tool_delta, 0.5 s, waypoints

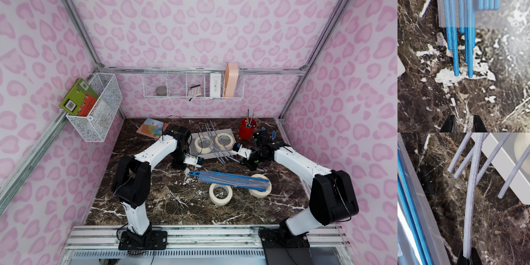R 228 763 430, -41 88 22, 46 0 89, 2. L -75 772 410, 14 99 -3, -16 -1 -99, 18. Camera 871, 0 77 64, 100 0 0

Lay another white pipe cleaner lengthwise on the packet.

R464450473513504477498 L500500500500500500501
